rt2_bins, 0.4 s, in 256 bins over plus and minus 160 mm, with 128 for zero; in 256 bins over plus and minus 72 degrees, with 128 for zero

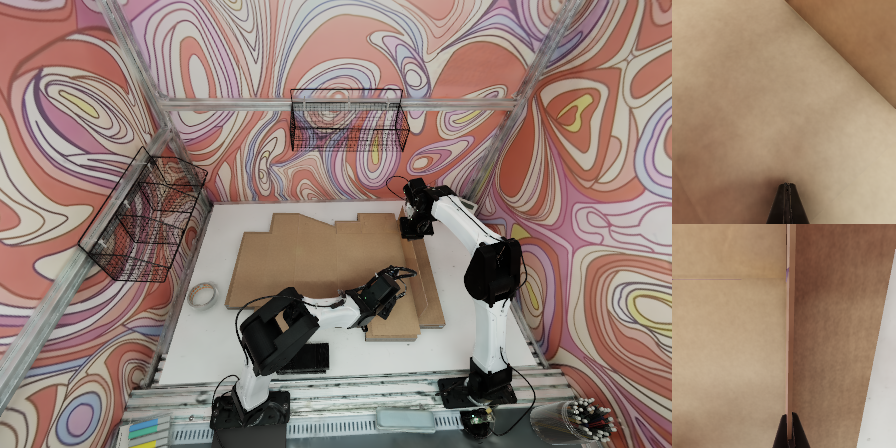R 450 -203 127, 18 2 -98, -5 -100 -3, 2. L 277 -90 54, 51 -44 -74, -65 -76 1, 0. Camera -104 102 887, 64 -6 -77, -7 -100 1

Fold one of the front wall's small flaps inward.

0 122 127 140 128 129 123 255 91 131 151 125 126 140 255
